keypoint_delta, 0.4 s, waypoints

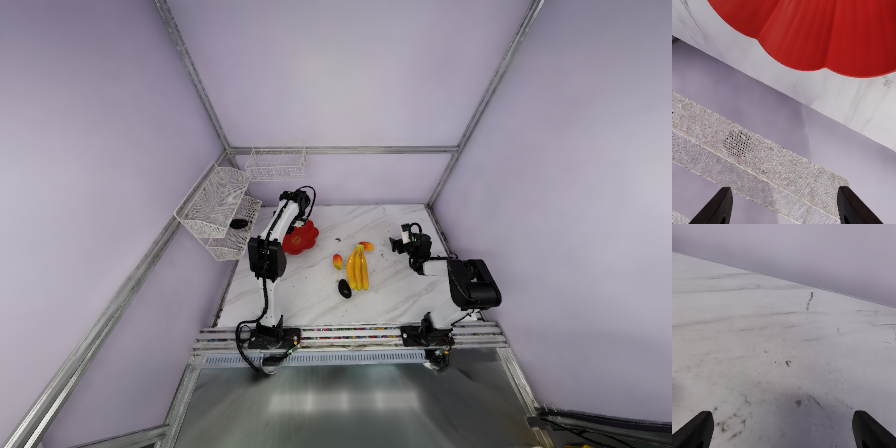R 321 778 565, -22 39 90, 95 -12 28, 84. L -276 678 547, -68 72 13, 25 40 -88, 61. Camera 872, 0 77 64, 100 0 0

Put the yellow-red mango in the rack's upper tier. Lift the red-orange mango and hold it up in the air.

R501479512468536434430531490 L543504478593543517523541473
